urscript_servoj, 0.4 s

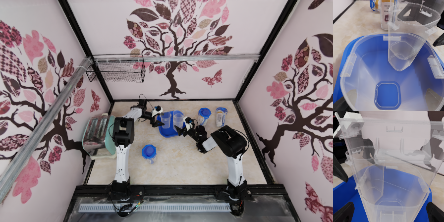R joints 30 119 42 72 -10 -2, 421 -35 107, 77 63 -9, 63 -78 2, 92. L joints -7 136 104 -41 63 68, 472 97 88, 3 -90 -44, -100 -5 4, 92. Camera -124 50 910, 63 2 -77, 0 -100 -2
servoj([0.5165, 2.0814, 0.7290, 1.2620, -0.1722, -0.0316]) # right
rq_move(0) # right
servoj([-0.1136, 2.3754, 1.8157, -0.7134, 1.0934, 1.1846]) # left
rq_move(0) # left

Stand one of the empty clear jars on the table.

servoj([0.5255, 2.1467, 0.7924, 1.2809, -0.1379, -0.0065]) # right
servoj([-0.1529, 2.3438, 1.7685, -0.6101, 1.0552, 1.1092]) # left
